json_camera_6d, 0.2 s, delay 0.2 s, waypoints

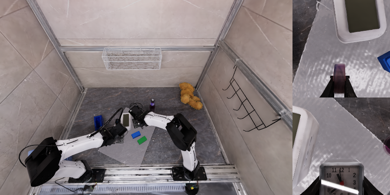R -49 191 908, -13 28 95, 95 -25 20, 60. L -194 276 828, -1 27 96, 100 6 -1, 17. Camera 866, 1 -64 -76
{"right": {"position": [-0.049, 0.191, 0.908], "rotation": [-0.292, -0.928, 0.231, 0.947, -0.248, 0.202], "gripper": 0.060}, "left": {"position": [-0.194, 0.276, 0.828], "rotation": [0.061, -0.961, 0.269, 0.998, 0.062, -0.006], "gripper": 0.017}}

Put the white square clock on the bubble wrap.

{"right": {"position": [-0.045, 0.207, 0.927], "rotation": [-0.277, -0.932, 0.233, 0.953, -0.235, 0.191], "gripper": 0.020}, "left": {"position": [-0.190, 0.277, 0.835], "rotation": [0.064, -0.963, 0.263, 0.998, 0.059, -0.026], "gripper": 0.000}}
